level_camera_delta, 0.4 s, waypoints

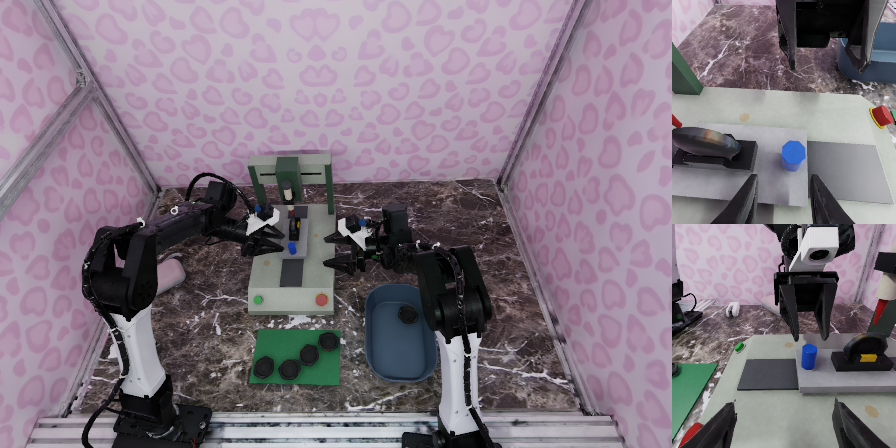R -44 772 529, -99 13 1, 2 2 100, 67. L -175 784 568, 86 51 3, 5 -1 -100, 39. Camera 898, -3 78 62, 100 3 0

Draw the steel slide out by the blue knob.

R500500499500499500501 L519510495499506495501
